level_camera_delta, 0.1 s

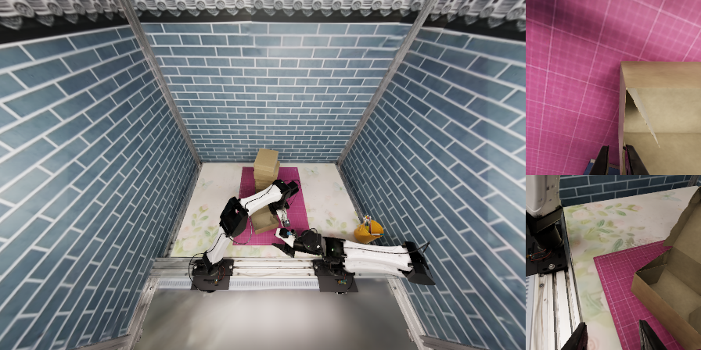R 68 720 210, -86 43 28, 31 -1 95, 41. L 89 785 379, -1 100 1, -95 -1 -33, 16. Camera 884, 1 76 64, 100 -1 0

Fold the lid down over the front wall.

R500500500500500500499 L489465496496490495501
